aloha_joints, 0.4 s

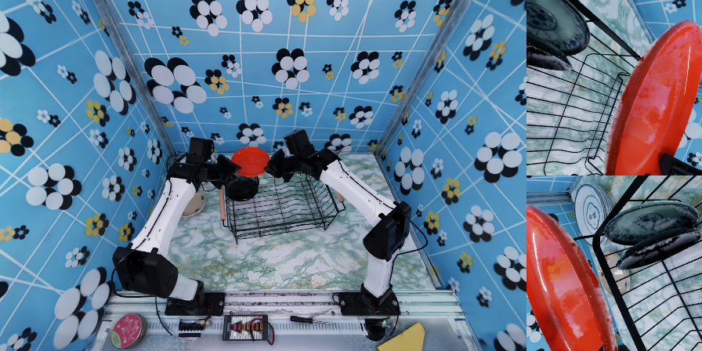R joints 37 109 111 -44 -17 75, 394 47 278, 40 66 -64, -34 -54 -77, 5. L joints -11 83 86 -47 24 -64, 374 161 287, 55 -53 -65, 43 -49 76, 36. Camera -134 56 882, 64 1 -77, 0 -100 -1
[-0.186, 1.451, 1.492, -0.812, 0.425, -1.122, 0.39, 0.640, 1.902, 1.933, -0.760, -0.289, 1.314, 0.05]

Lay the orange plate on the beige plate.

[-0.195, 1.455, 1.460, -0.761, 0.413, -1.142, 0.00, 0.642, 1.903, 1.927, -0.753, -0.284, 1.320, 0.00]
